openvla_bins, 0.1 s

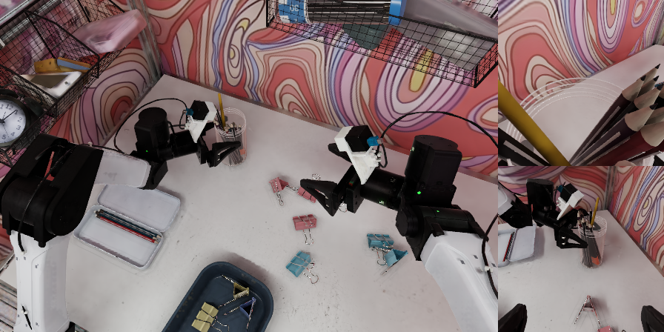R 137 0 596, -75 -32 57, 61 -67 43, 94. L -50 -83 775, 91 -27 32, 40 78 -48, 78. Camera 722, 0 -53 -85

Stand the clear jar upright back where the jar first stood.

128 128 128 128 128 128 255 128 128 128 128 128 128 189
